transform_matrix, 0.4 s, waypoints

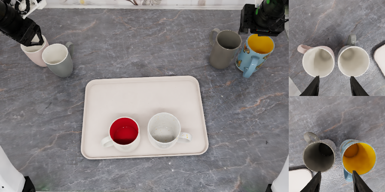R 480 -290 175, 31 -3 -95, -11 -99 -1, 51. L 453 347 168, 26 -13 -96, -50 -87 -1, 51. Camera 0 2 714, 44 2 -90, 2 -100 -1
right matrix: 0.945 -0.114 0.307 0.480 -0.112 -0.993 -0.026 -0.290 0.307 -0.010 -0.952 0.175; gripper: 0.051
left matrix: 0.828 -0.498 0.260 0.453 -0.479 -0.867 -0.134 0.347 0.292 -0.014 -0.956 0.168; gripper: 0.051

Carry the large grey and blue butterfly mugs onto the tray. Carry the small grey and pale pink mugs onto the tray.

right matrix: 0.953 -0.132 0.274 0.483 -0.128 -0.991 -0.031 -0.292 0.276 -0.006 -0.961 0.155; gripper: 0.052
left matrix: 0.827 -0.513 0.232 0.457 -0.489 -0.858 -0.155 0.345 0.279 0.015 -0.960 0.152; gripper: 0.052
